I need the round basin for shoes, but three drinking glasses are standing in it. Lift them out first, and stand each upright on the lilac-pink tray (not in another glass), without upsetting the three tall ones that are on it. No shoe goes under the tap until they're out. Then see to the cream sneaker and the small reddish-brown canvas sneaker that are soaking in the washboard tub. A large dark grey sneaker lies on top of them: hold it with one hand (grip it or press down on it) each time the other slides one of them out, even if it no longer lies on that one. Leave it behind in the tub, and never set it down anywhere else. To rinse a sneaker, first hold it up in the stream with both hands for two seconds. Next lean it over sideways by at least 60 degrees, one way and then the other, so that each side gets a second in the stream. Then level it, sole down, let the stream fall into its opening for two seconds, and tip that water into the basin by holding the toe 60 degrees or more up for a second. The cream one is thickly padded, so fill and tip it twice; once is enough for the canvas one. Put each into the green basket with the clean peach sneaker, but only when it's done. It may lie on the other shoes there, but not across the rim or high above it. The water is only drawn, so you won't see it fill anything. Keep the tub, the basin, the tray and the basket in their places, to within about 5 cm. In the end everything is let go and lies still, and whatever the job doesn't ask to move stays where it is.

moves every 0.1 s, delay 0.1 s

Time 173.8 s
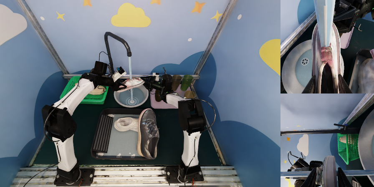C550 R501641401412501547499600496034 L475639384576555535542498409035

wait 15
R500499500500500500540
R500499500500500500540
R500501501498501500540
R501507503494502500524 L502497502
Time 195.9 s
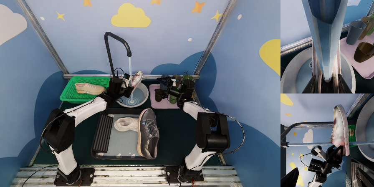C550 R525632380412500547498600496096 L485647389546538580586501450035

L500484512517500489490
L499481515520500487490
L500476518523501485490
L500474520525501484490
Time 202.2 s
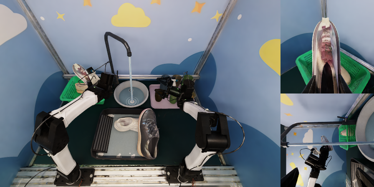C550 R525632380412500547498600496096 L418632385425522562564505576035

L471531498487483498490
L467535498486482498490
L465540495484482499490
L468536495485483500490
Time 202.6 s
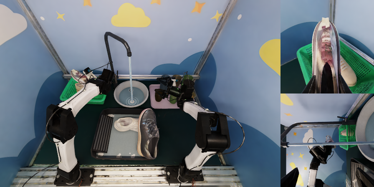C550 R525632380412500547498600496096 L412640392420535549553503585035

L470535493485484501490
L473531489485486502490
L476525489486488503490
L478520488486489504490
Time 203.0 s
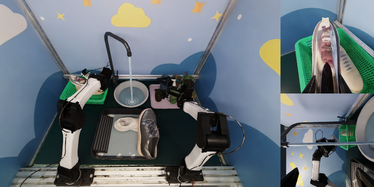C550 R525632380412500547498600496096 L407649396418543538544503590035

L479516486486490505490
L481512484487492507490
L482511482486494508490
L482510482486494508490
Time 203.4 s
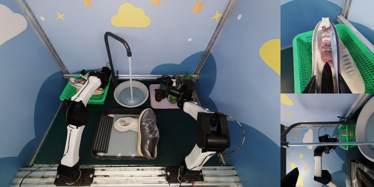C550 R525632380412500547498600496096 L404654397419549531537502593035

L482509485487494508490
L482510486487494508490
L482512484485495509490
L483510482485496509490
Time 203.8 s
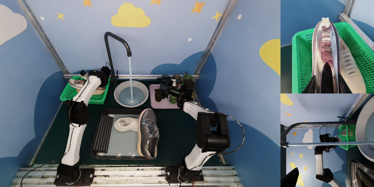C550 R525632380412500547498600496096 L403656399419551528534501594035

L485507481485497510490
L486503481486497510490
L486501482488497511490
L486502482488498511490
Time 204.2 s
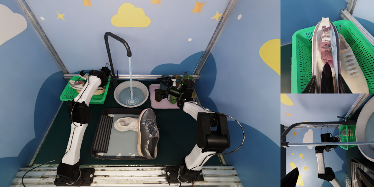C550 R525632380412500547498600496096 L402657399419553527533502594035

L486503481487498511490
L487499482488498511490
L488489487493498509490
L490489490495499509490
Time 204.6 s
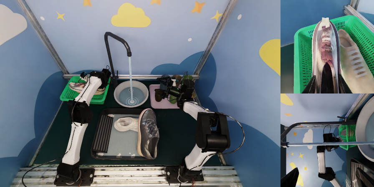C550 R525632380412500547498600496096 L401659396418552522532510594035

L492494493496499508490
L495500494496500506490
L498499496497500503490
L500500498
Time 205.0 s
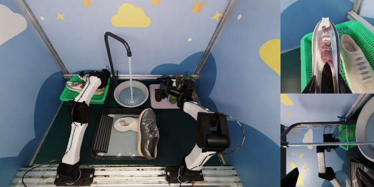C550 R525632380412500547498600496096 L399659395414547519530517594035

L501495500
L501497502
hold
hold
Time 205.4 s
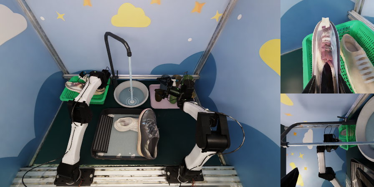C550 R525632380412500547498600496096 L399658394414547519530516594035

hold
L501502501
L501502500
L501503500
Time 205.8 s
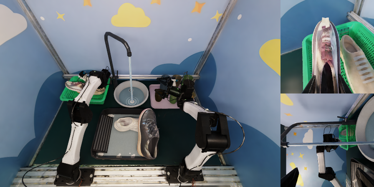C550 R525632380412500547498600496096 L399657395414547520530515594035

L501503500
L501507500499500498490
L501512500498500496490
L501522501497500492490
L501532501495500487490
L501539501494500483490
L502536501495501482490
L503528501496501485490
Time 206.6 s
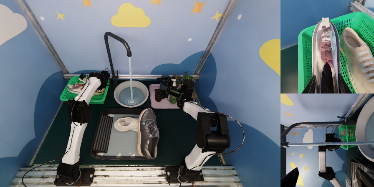C550 R525632380412500547498600496096 L398667395418555516530517594035

L506522501498502485490
L507512502500502486490
L507512501499502487490
L506506501500501488490
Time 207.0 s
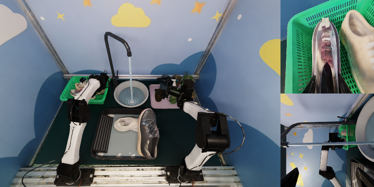C550 R525632380412500547498600496096 L398675395424563513531518593035

L505503501501501489490
L504501500501501491490
L505503500500501491490
L505503500500501491490
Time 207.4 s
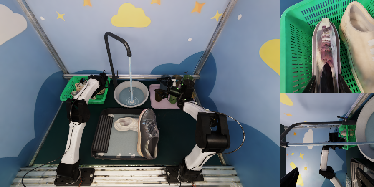C550 R525632380412500547498600496096 L398677395426566513532517593035

L505502500500501491490
L504501500500501492490
L504500500500501493490
L505499500500502494490
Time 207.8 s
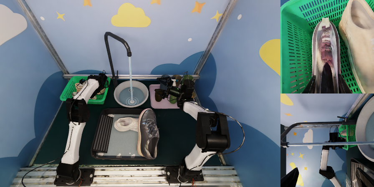C550 R525632380412500547498600496096 L398678395428568512532517593035

L505499500500502494490
L505499500500502494490
L505498499500501494490
L504497499501501495490
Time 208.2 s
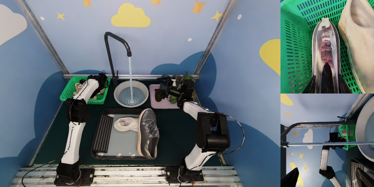C550 R525632380412500547498600496096 L398680395430570512533517593035

L502494499501500497490
L501492500
L500490501
L500490501
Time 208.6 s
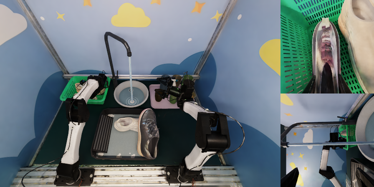C550 R525632380412500547498600496096 L399680395432572512534517593035

L500491501
L500493501
L500495501
hold
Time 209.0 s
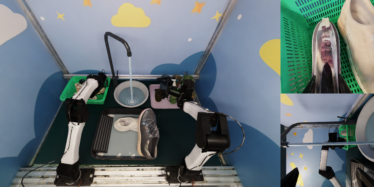C550 R525632380412500547498600496096 L399678395432572513534515593035

hold
L499502500
L499502500
L500502500
L500502500
L500502500
L500502500
L500502500
L500502500
L500502500500500500528
L500502500500500500528
